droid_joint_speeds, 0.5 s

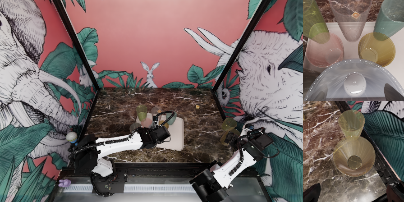R joints -59 40 42 -53 -21 -23, 157 -449 176, 59 -32 -74, -49 -87 -1, 90. L joints -66 84 58 -36 -35 -47, 223 37 140, 66 -12 -74, -17 -98 0, 81. Camera -127 64 882, 63 -1 -77, 0 -100 1

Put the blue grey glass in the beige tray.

[0.01, 0.01, -0.01, 0.02, 0.01, 0.01, 0.00, 0.00, 0.00, -0.01, 0.02, 0.00, 0.00, 0.18]
